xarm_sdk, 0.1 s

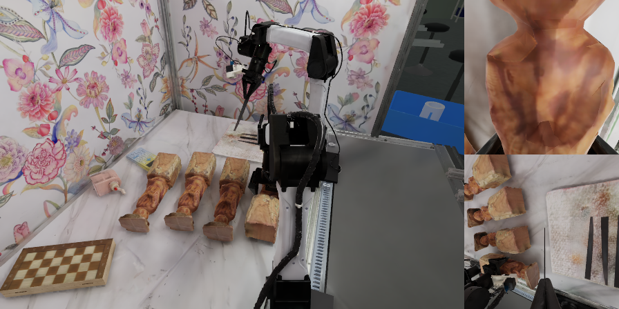R 292 -339 238, 20 45 -87, -9 -87 -48, 2. L 119 -32 40, 2 -2 -100, -100 -6 -1, 77. Camera 11 595 675, 28 -75 -59, -94 -34 -1
right.set_servo_cartesian([292.1, -338.7, 237.5, -151.3, -7.6, -10.2])
right.set_gripper_position(14)
left.set_servo_cartesian([119.2, -32.2, 39.6, -179.1, -1.1, -86.3])
left.set_gripper_position(691)

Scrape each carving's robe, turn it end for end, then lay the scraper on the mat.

right.set_servo_cartesian([291.9, -338.7, 237.6, -151.4, -7.6, -10.1])
right.set_gripper_position(0)
left.set_servo_cartesian([122.4, -22.4, 32.1, -177.5, 0.4, -87.3])
left.set_gripper_position(325)
